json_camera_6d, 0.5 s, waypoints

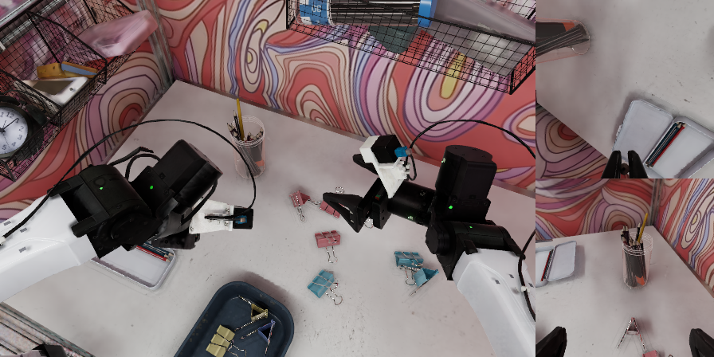R 137 0 596, -75 -32 57, 61 -67 43, 94. L -132 58 594, 7 7 100, -7 100 -6, 5. Camera 722, 0 -53 -85
{"right": {"position": [0.137, 0.000, 0.596], "rotation": [-0.246, -0.675, -0.695, 0.608, -0.666, 0.432], "gripper": 0.094}, "left": {"position": [-0.132, 0.058, 0.594], "rotation": [0.996, 0.062, -0.071, -0.066, 0.996, -0.062], "gripper": 0.005}}

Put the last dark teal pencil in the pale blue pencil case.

{"right": {"position": [0.137, 0.000, 0.596], "rotation": [-0.245, -0.677, -0.694, 0.608, -0.665, 0.433], "gripper": 0.094}, "left": {"position": [-0.221, 0.133, 0.617], "rotation": [0.931, 0.357, -0.082, -0.360, 0.853, -0.378], "gripper": 0.000}}
